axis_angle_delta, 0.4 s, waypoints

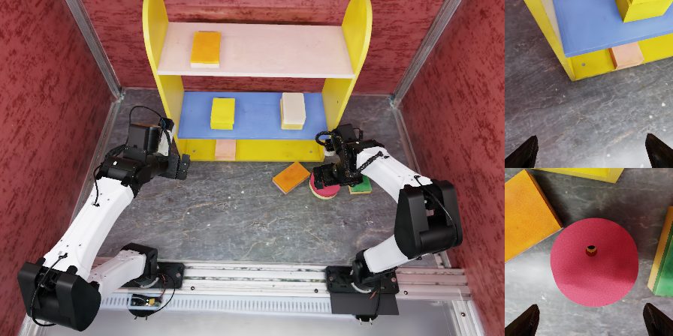R 284 -236 81, 20 5 -98, 19 -98 -1, 90. L 277 243 200, 63 -14 -76, -22 -98 -1, 91. Camera -191 22 923, 53 -1 -85, 2 -100 2

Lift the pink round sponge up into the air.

right position: 0.6 -0.4 -5.9; rotation: -0.11 0.07 0.99 8.0; gripper: 9.1
left position: -0.1 0.0 -0.1; rotation: 0.26 0.79 -0.55 0.2; gripper: 9.1
